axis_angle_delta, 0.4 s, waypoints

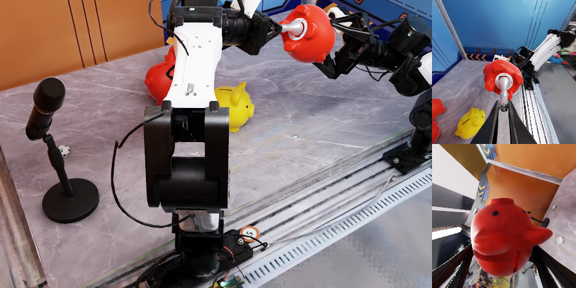R 176 -93 270, 31 89 33, 40 20 -89, 94. L 180 37 330, 10 -95 -31, -99 -11 1, 16. Camera -416 520 712, 64 -39 -66, -52 -86 0

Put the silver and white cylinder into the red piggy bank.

right position: 0.0 0.0 -0.1; rotation: -0.61 0.47 0.64 0.1; gripper: 5.3
left position: 0.1 -0.2 -0.9; rotation: -0.52 -0.86 0.06 0.4; gripper: 0.9
